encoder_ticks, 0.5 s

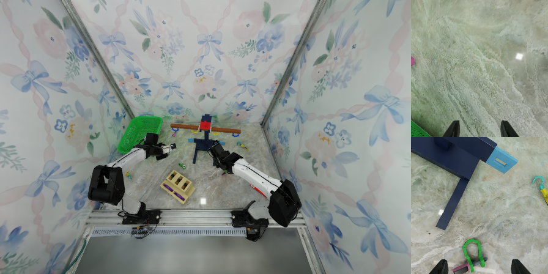R joints 39 78 59 -41 27 9, 305 -159 163, 62 -7 -78, 27 -91 30, 55. L joints -8 91 59 -27 12 64, 380 214 106, 47 -28 -83, -87 -30 -39, 38. Camera -121 -56 898, 63 0 -78, 0 -100 0
2491,2931,2715,1587,2354,2152,55,1956,3078,2716,1746,2184,2782,38

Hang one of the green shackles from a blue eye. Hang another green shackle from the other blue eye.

2285,3098,2662,1664,2053,1910,56,1926,3402,3086,1274,2340,3271,28
